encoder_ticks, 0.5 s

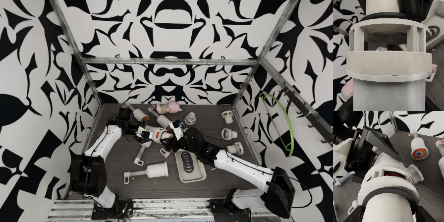R joints 47 79 56 -1 -9 18, 285 31 242, 52 75 -40, 69 -65 -33, 63. L joints -9 94 74 -43 60 103, 337 107 210, 9 -89 -46, -77 23 -60, 71. Camera -91 66 900, 65 -5 -76, -3 -100 4
2581,2944,2681,2042,1951,2248,63,1951,3122,2893,1560,2727,3223,71

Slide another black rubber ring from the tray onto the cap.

2582,2948,2687,2035,1957,2247,80,1949,3129,2897,1555,2730,3229,57
